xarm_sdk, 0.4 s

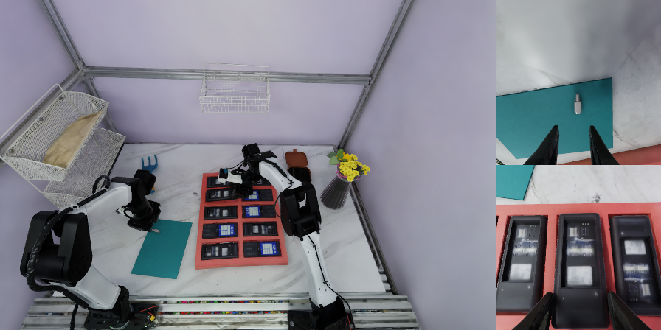R 444 0 58, -6 60 -80, 100 9 -1, 55. L 277 286 60, -1 0 -100, 97 -23 -1, 31. Camera -98 -54 862, 65 0 -76, 3 -100 3
right.set_servo_cartesian([443.9, 0.4, 58.1, -179.4, -37.3, 94.9])
right.set_gripper_position(491)
left.set_servo_cartesian([277.0, 286.2, 60.1, -179.7, 0.3, 76.5])
left.set_gripper_position(282)

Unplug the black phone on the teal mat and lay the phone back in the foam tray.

right.set_servo_cartesian([442.7, 5.7, 51.3, -178.7, -37.2, 94.4])
right.set_gripper_position(357)
left.set_servo_cartesian([276.9, 286.2, 60.1, -179.7, 0.2, 76.5])
left.set_gripper_position(287)
